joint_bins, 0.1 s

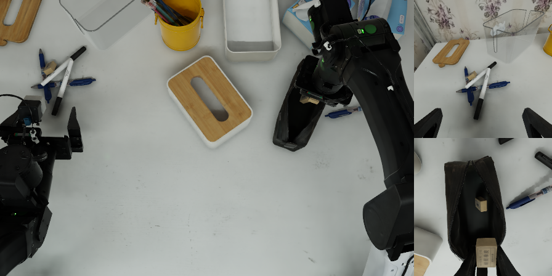R joints 11 127 116 -79 4 34, 423 -230 112, 3 -6 -100, -39 -92 5, 20. L joints -2 85 22 42 -5 6, 383 304 107, 93 5 -37, 0 -99 -13, 89. Camera 153 6 868, 23 -2 -97, 0 -100 2

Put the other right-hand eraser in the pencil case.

127 128 120 136 128 128 43 128 128 128 128 128 128 255
